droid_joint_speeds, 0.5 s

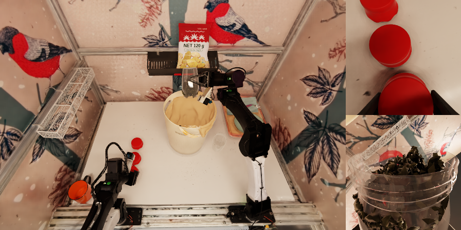R joints 14 129 126 51 -81 -97, 453 -26 442, -12 99 12, -80 -17 58, 70. L joints 1 38 12 -27 11 15, 199 278 37, 56 -17 -81, -30 -95 -1, 64. Camera -121 60 889, 64 -1 -77, -2 -100 0

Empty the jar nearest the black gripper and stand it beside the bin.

[0.01, 0.01, 0.04, 0.53, -0.06, -0.28, 0.69, -0.01, 0.01, 0.00, -0.01, -0.02, -0.03, 0.76]
